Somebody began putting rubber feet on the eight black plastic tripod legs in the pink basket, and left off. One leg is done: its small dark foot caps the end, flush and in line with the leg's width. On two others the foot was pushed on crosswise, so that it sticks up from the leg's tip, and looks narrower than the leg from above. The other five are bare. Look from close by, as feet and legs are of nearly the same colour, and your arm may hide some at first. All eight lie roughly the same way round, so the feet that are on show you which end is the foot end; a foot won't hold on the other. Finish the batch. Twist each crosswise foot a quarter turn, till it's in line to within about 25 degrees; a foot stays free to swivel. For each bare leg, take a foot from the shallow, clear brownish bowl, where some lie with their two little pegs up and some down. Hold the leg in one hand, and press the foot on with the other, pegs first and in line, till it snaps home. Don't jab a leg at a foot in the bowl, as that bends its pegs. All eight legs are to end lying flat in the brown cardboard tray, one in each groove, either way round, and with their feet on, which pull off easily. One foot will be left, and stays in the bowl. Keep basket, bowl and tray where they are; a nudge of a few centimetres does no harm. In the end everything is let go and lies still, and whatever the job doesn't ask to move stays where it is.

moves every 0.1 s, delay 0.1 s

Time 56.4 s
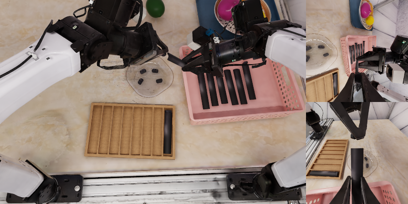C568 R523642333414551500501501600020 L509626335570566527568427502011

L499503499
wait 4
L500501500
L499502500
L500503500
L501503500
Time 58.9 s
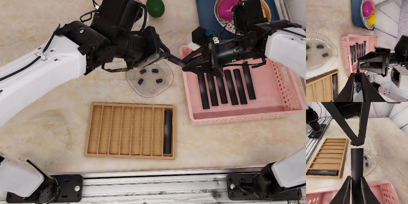C568 R524643333415553501501501600020 L511630335570566527568427503011

R476453494510489521490 L508528477490507504491
R475450493510488522490 L509530476490507504490
R474448493511487523490 L509531474489507505491
R473445492511486524490 L509533473488508505491
R472442492512486525490 L510534472488508505491
R471442491512486525490 L510534471488508505491
R471442492512486525490 L509534471488508505491
R471442492512486525490 L509534471488508505491
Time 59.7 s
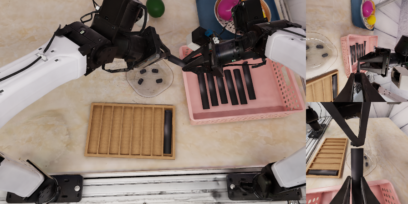C568 R524643333415553501501501600020 L511630335570566527568427503011

R471442492512486525490 L509534472488508505491
R471442492512486525490 L509534471488508506491
R473443492512486525490 L507533473488507506491
R473443492512486525490 L507532472487508506491
R473443492512486525490 L507532472487508506491
R473443492512486525490 L507532473487507506491
R479457495508490519490 L505524480491505504491
R486471497505494513490 L502515488494503503491
R492483498502496508490 L500507494497502502491
R499495499500499503490 L498499500500500501491
R498495499500499504490
R498494499500499504490
R498494499500499504490 L499500498499500501524
R498494499500499504490 L499500498499500501524
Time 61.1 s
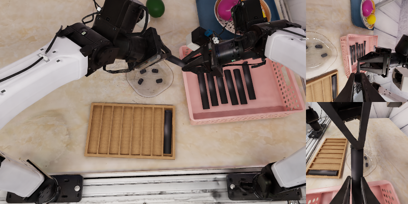C568 R523643333415553500501500600020 L512630335570566527568427503012

R498494499500499504490 L499500498499500501519
R498495498500499503490
R499496499 L501497501
R500497499 L501497501
L493488502
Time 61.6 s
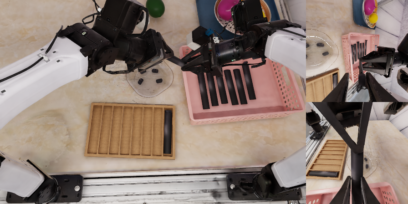C568 R523642333414551500500500600020 L511631334569567525569428504033

L484480502
L476475503505505499500
L471471502509510499500
L471474501517521501500
L476480497524531502500
